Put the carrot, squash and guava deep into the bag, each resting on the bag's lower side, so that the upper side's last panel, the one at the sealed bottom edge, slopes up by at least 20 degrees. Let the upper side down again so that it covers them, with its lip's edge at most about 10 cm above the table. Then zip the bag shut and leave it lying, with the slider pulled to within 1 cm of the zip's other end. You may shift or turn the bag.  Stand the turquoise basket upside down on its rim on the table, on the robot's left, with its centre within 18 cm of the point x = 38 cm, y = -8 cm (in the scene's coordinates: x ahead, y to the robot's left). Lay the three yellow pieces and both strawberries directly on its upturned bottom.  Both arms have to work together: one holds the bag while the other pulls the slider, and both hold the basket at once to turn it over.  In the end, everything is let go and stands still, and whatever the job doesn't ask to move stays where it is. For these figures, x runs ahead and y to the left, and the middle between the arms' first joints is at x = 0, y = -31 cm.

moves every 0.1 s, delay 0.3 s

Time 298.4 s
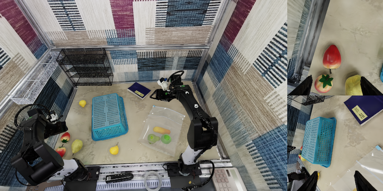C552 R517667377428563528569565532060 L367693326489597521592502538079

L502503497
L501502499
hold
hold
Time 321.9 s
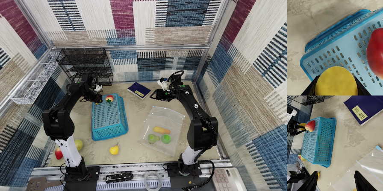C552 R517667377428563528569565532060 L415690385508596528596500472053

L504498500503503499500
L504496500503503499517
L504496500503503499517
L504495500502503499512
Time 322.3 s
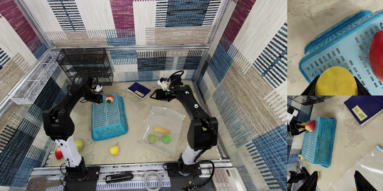C552 R517667377428563528569565532060 L415692386508595530596501472053

L504494500502503499500
L503494500502503499500
L502494500
L501496500
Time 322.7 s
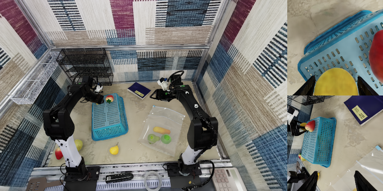C552 R517667377428563528569565532060 L416692386508595530596501471070

hold
hold
L499502500
L499502500
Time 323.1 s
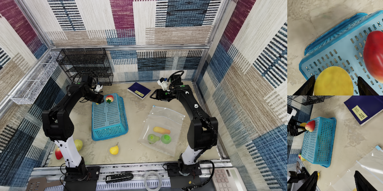C552 R517667377428563528569565532060 L416690386510594532595501469070

L499502500
L499502500
L499502500
L500502500
hold
L499502500
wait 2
L499478497
L498454494
L497432493500502500500
L497423490500504500500
L500433477499506500500
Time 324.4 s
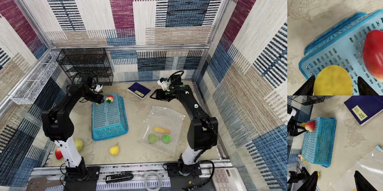C552 R517667377428563528569565532060 L416686386510594531595500469070

L501447466497507500500
L505480454492506501500
L510495449490506501500
L513504446491505501500
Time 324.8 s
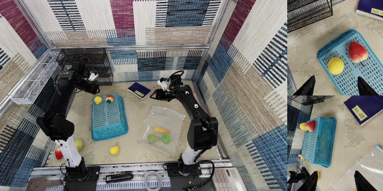C552 R517667377428563528569565532060 L417660386511590541594504465070

L512501462495504501500
L512504467498504500500
L512509470500503500500
L514516464500504500500
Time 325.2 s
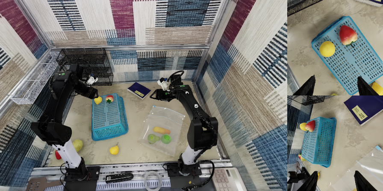C552 R517667377428563528569565532060 L420659370513594530592500460070

L512508475503503500500
L512506478505502500500
L512508478505501500500
L514515471503502500500
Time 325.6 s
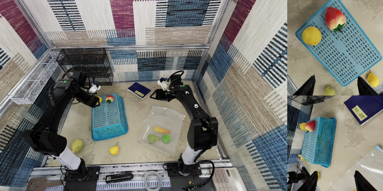C552 R517667377428563528569565532060 L424664360514596526590499456070

L510510479503501500500
L509509480504500500505
L510512478504500500505
L513517470
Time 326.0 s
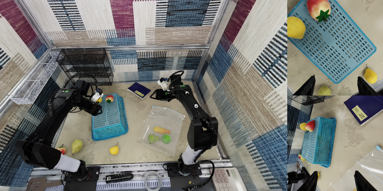C552 R517667377428563528569565532060 L429669348516595526587499450070

L509511478503500501500
L509510480503499500500
L509513478503499500500
L512519470502500501500
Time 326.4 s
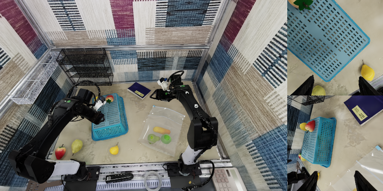C552 R517667377428563528569565532060 L432674340517595526585499447074

L509513477
L509511479503499500500
L509513478502498500500
L512519470501499501500
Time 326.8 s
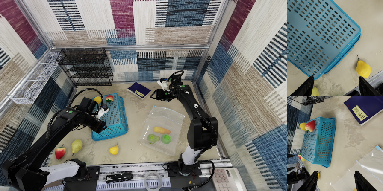C552 R517667377428563528569565532060 L437679328519595526582499443074

L508514478
L508514479502497500500
L509515478502497500500
L511518472502498500500
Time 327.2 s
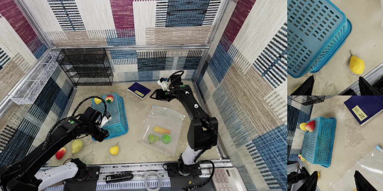C552 R517667377428563528569565532060 L442684318520595525579499439074

L508514479502497500500
L506511485502495500500
L505510488502495501500
L505510488502496501500
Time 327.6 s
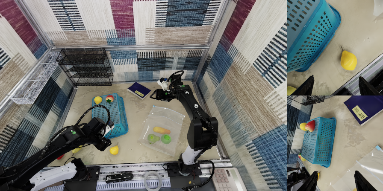C552 R517667377428563528569565532060 L445689310521595524577499436074

L504509490502496501500
L502507494502495501500
L502505496503495500500
L501505497503495501500
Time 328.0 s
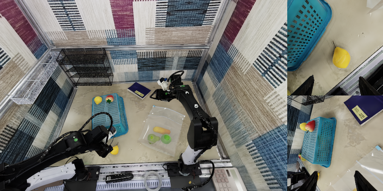C552 R517667377428563528569565532060 L448692304521595524576499435074

L500505497502496501500
L500505498502496501500
L500505498502497501500
L500504499502497501500
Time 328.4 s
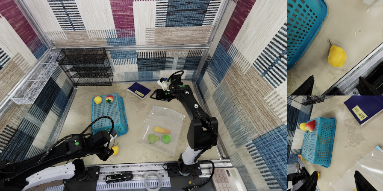C552 R517667377428563528569565532060 L449694300522595524576499435074

L499502502502497501500
L498501504502496501500
L498501504502497501500
L498501504503497501500
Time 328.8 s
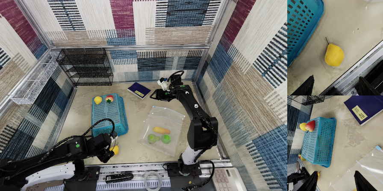C552 R517667377428563528569565532060 L450695298522595524576499435074

L498501504503497501500
L498501503502498501500
L498500502
hold
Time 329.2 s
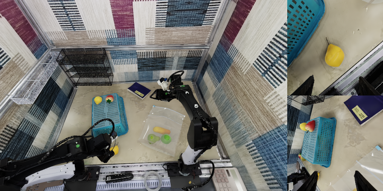C552 R517667377428563528569565532060 L450696299521594525577500437074

hold
hold
hold
hold
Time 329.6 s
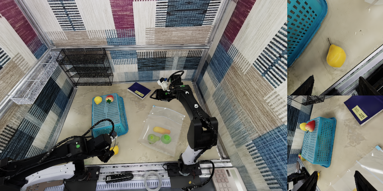C552 R517667377428563528569565532060 L449695299520594527578501437074

L502514504
L504528507
L506537508
L509533509
L513525509501502496500
L513513507501502495500
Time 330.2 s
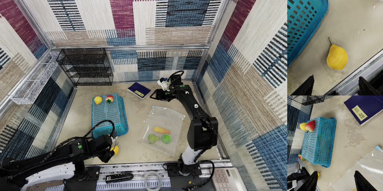C552 R517667377428563528569565532060 L449701300519595526579502438074

L513510506501502495500
L511510504500503497500
L508512503500503498500
L506511502
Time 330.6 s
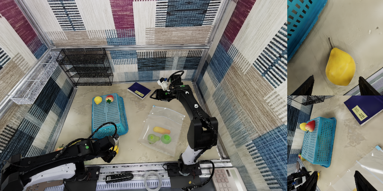C552 R517667377428563528569565532060 L450710302518595527579502439074

L506509502
L506509502
L506509502
L505509501
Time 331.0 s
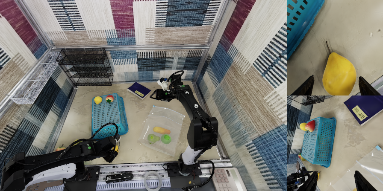C552 R517667377428563528569565532060 L451714303519594527579502439074

L505506501
L504504500
L504502500
L503501500
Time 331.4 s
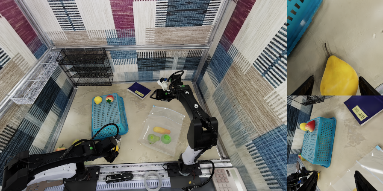C552 R517667377428563528569565532060 L451716303519594528579502439074

L502502499
L502502499
L501501499
hold
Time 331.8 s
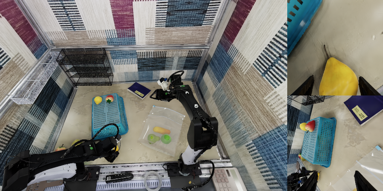C552 R517667377428563528569565532060 L452717304520594528579502438074

hold
hold
hold
hold
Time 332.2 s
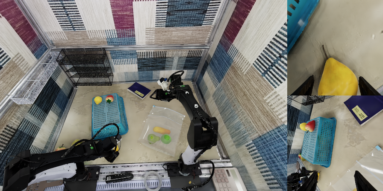C552 R517667377428563528569565532060 L452717303520594527578501437074

L500500500500499500495
L500499500500499500495
L500500500500499500492
L500500500500499500492
L500500500500499500492
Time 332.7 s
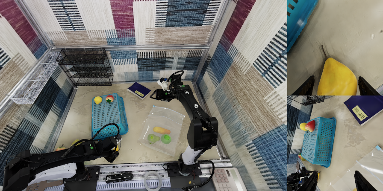C552 R517667377428563528569565532060 L452717303521594526578501437071

L500500500500499500492
L500500500500499500492
L500500500500499500492
L500499501500500500492
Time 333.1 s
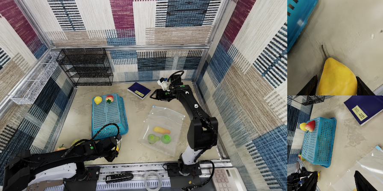C552 R517667377428563528569565532060 L452717303521594526578501437061

L500500501500500500492
L500500501500500500492
L500500500500500500492
L500499500500500500495
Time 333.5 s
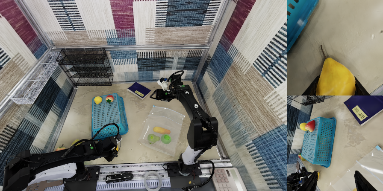C552 R517667377428563528569565532060 L452717303521594526578500437050

L500499500500500500495
L499476498500500500506
L497454496
L496433496501499500500
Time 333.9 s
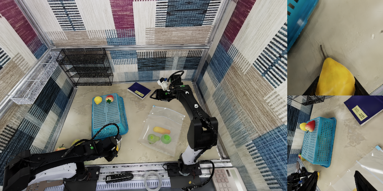C552 R517667377428563528569565532060 L452717303520594526578500437050

L492427495500497500500
L481436503498496504500
L473445513497495507500
L472462524496496507500
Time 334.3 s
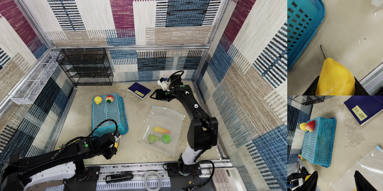C552 R517667377428563528569565532060 L454698304526592529579498438050

L476476528496499506500
L481487528496503505500
L490492517497506503500
L494488520499507501500
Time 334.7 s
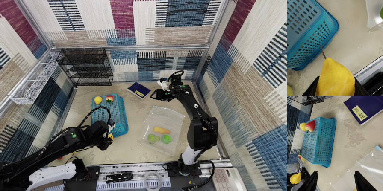C552 R517667377428563528569565532060 L447683313519593531585500448050

L494486526500506500500
L492484536500503499500
L496488527500504499500
L497488525500505499500
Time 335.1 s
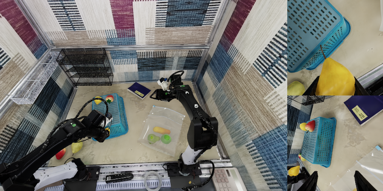C552 R517667377428563528569565532060 L443681320516594529585501448050

L496486528501504498500
L493483537501503498500
L495487528501503498500
L497488527501504499500
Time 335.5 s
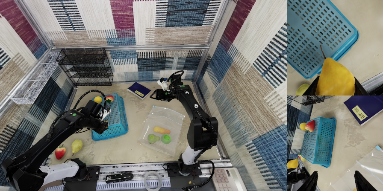C552 R517667377428563528569565532060 L439678332515595528586501450050

L496487528500503499500
L494484537
L495488528
L495491526500503498500
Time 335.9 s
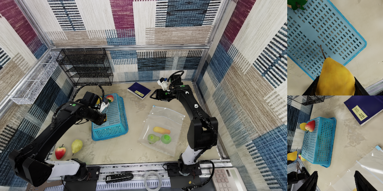C552 R517667377428563528569565532060 L436675341514595529587502451050

L495492528500502498500
L493490538
L496493528
L499507521500502498500
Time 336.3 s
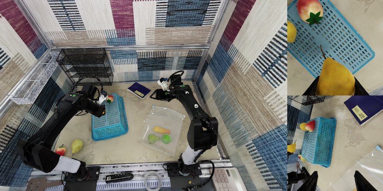C552 R517667377428563528569565532060 L433672353514595529588502453050

L500519517500501498500
L500526522
L501524519
L503524514
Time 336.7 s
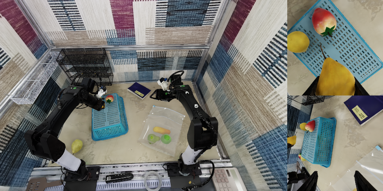C552 R517667377428563528569565532060 L430672361513595530589502455050

L505520509502502498500
L505520506502502498500
L505518506502502498500
L505515506502502498500
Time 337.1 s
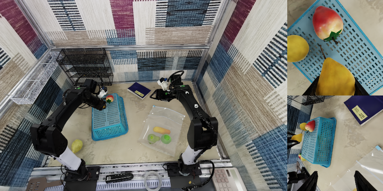C552 R517667377428563528569565532060 L430680366513595529590501456050

L505513506502502498500
L505512505
L505512504
L505512503
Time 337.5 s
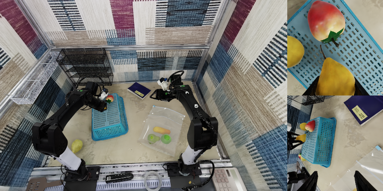C552 R517667377428563528569565532060 L430685367513595529590501456050

L505512503
L505510502
L504507502
L504505501
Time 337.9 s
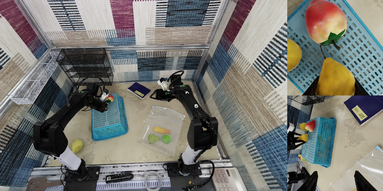C552 R517667377428563528569565532060 L430688367513595530590502456050

L504504501500502499521
L504504500499502499521
L504504500499502499514
L504504499
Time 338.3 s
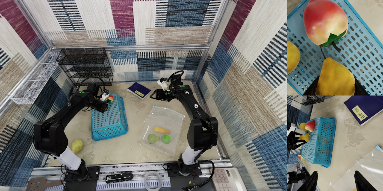C552 R517667377428563528569565532060 L430689368513594531590502456056

L503502499
L502501499
hold
hold
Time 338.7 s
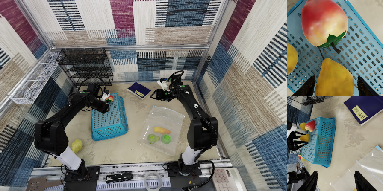C552 R517667377428563528569565532060 L430690368514594530589501455070

hold
hold
L498477497
L496455494
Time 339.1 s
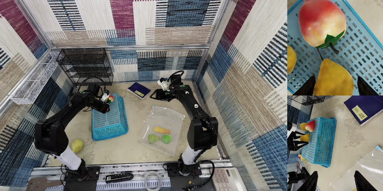C552 R517667377428563528569565532060 L431690368514594530589501455070

L487444482500498500500
L479443469499496500500
L470467455496494501505
L468484452496493501505
L470498455496494501500
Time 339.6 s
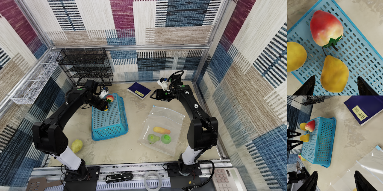C552 R517667377428563528569565532060 L430681367515594530589501455070

L472509456495495502500
L473510460496496501500
L473509462498496501500
L473508463499496501508
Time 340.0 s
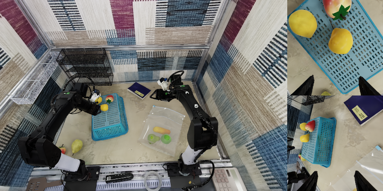C552 R517667377428563528569565532060 L419677353511595527593500462074

L474507464499496501508
L475508465499496501500
L475509465499496501500
L475511463499497501500
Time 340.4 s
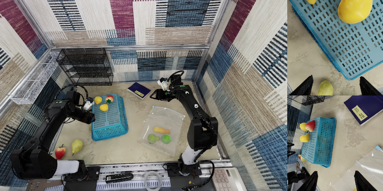C552 R517667377428563528569565532060 L410682340509597525595499468081

L476511463499497501500
L476511463498498501507
L477511464498498501507
L479511465497499501500
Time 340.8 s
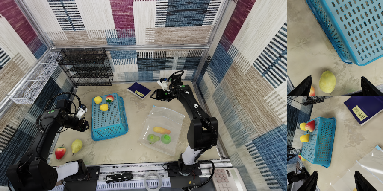C552 R517667377428563528569565532060 L403686331507597524596500473081

L487507473
L490505477498501500500
L492505480
L492506479498500499500
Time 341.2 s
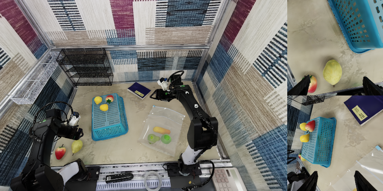C552 R517667377428563528569565532060 L393691319503597522598501480087

L495504481
L497503485498501499500
L499502487
L499502487
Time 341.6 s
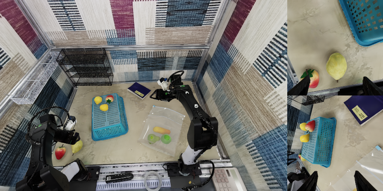C552 R517667377428563528569565532060 L390693315503598522598502481087

L499502487499500499500
L499502488
L500502488499500499500
L502500491
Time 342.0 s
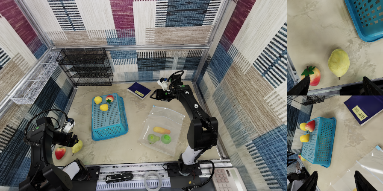C552 R517667377428563528569565532060 L388694312502598521598502481087

L503499493
L505499495
L505499495
L505499495
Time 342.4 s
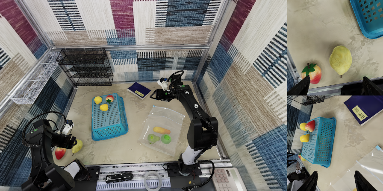C552 R517667377428563528569565532060 L386694310502598521598502481087

L505499495
L504499496
L503500497
L502500498
hold
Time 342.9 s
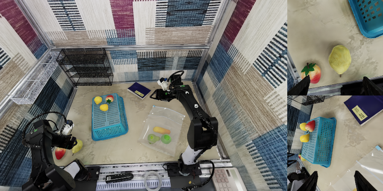C552 R517667377428563528569565532060 L387694310502598521598502480087

hold
hold
hold
L501514500
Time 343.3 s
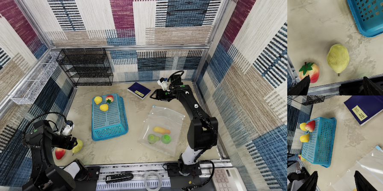C552 R517667377428563528569565532060 L388694309503598520598501481087

L503528500
L502537502
L499533507
L495525512503499503500
L494515512503499503500
